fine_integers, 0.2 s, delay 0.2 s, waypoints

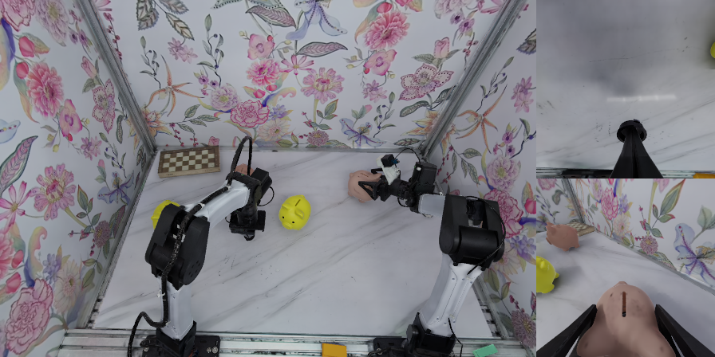R 516 -267 98, 67 67 -33, 71 -71 0, 74. L 314 139 64, -1 1 -100, -6 -100 -1, 1. Camera -136 62 884, 64 2 -77, 1 -100 -1
51613,-26719,9792,-20828,-8621,-14735,7449,31380,13918,6385,-31284,886,201,62

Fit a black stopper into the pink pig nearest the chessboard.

50533,-26716,12583,-20811,-8630,-14742,3451,29609,11911,7838,-31684,1820,-1851,0
